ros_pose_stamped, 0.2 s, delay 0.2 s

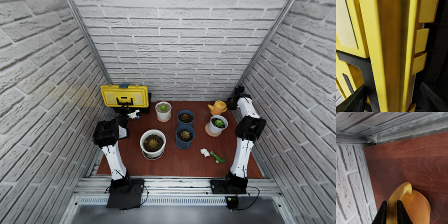R 580 -477 116, 47 -20 -86, -86 11 -50, 17. L 527 389 160, 99 -2 15, 15 0 -99, 71. Camera -52 65 802, 63 -1 -78, 0 -100 1
right_pose: {position: {x: 0.5798, y: -0.4766, z: 0.1158}, orientation: {x: -0.623, y: 0.735, z: -0.237, w: 0.120}}
right_gripper: {position: 0.0167}
left_pose: {position: {x: 0.5269, y: 0.3887, z: 0.1603}, orientation: {x: -0.455, y: 0.465, z: -0.542, w: 0.531}}
left_gripper: {position: 0.0710}

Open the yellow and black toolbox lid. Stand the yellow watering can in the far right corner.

right_pose: {position: {x: 0.5899, y: -0.4825, z: 0.1122}, orientation: {x: -0.615, y: 0.735, z: -0.262, w: 0.115}}
right_gripper: {position: 0.0479}
left_pose: {position: {x: 0.5270, y: 0.3887, z: 0.1603}, orientation: {x: -0.455, y: 0.465, z: -0.542, w: 0.531}}
left_gripper: {position: 0.0708}
